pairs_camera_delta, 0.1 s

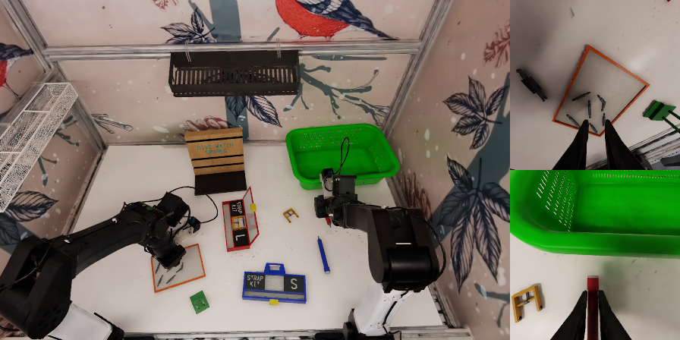R 229 110 986, -11 -1 99, 99 -11 11, 13. L -237 263 850, 5 63 77, 75 49 -45, 22. Camera 876, -1 -63 -77

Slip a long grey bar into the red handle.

R: position x=+0 y=+0 z=+0 rotation rx=-0.1 ry=+0.0 rz=+0.0 grip=-13 | L: position x=-10 y=+2 z=-3 rotation rx=-0.3 ry=-2.2 rz=+1.2 grip=-2
